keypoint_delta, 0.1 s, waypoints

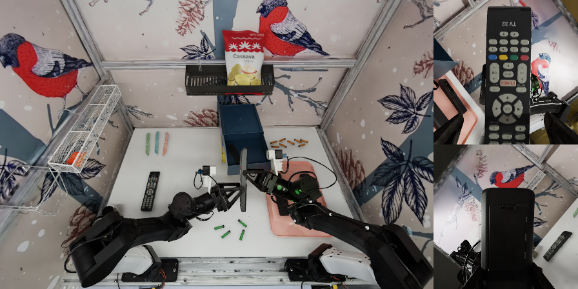R 91 571 352, -92 -24 30, 0 78 62, 48. L 68 604 314, 92 -24 32, 1 -79 -61, 90. Camera 880, -1 77 64, 100 1 0

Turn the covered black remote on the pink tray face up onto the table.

R500500500500514511500486488 L506495503498497498500492504
